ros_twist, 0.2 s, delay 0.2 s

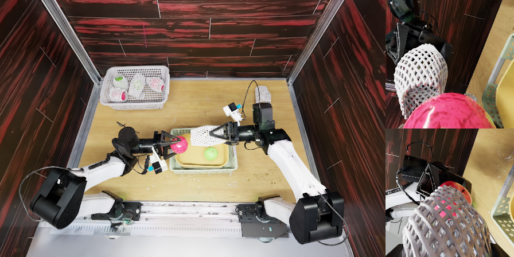R 235 -93 262, 3 98 -21, 26 -21 -94, 66. L 213 38 221, 5 -100 -1, -23 -1 -97, 58. Camera -102 -33 916, 49 2 -87, 2 -100 -2

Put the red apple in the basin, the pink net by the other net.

right_twist: {linear: {x: 0.053, y: -0.065, z: -0.011}, angular: {x: -0.12, y: -0.26, z: -0.21}}
right_gripper: {position: 0.062}
left_twist: {linear: {x: 0.010, y: 0.002, z: -0.016}, angular: {x: 0.26, y: 0.20, z: 0.15}}
left_gripper: {position: 0.055}
